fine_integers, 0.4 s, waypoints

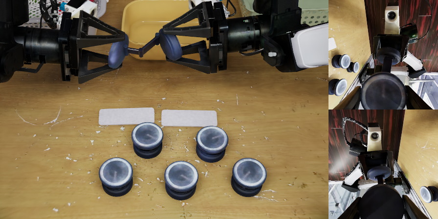R 290 -21 225, -7 99 -10, 3 -9 -100, 57. L 274 71 222, 2 -99 -12, -4 -12 99, 61. Camera -258 -1 726, 63 -1 -78, -1 -100 0
29002,-2146,22453,-16646,-806,304,5748,27434,7128,22200,16905,-196,414,6106

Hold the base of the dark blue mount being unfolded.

31587,-3573,22653,-15820,2065,-2275,1650,29934,7102,22200,15924,2292,2319,2062
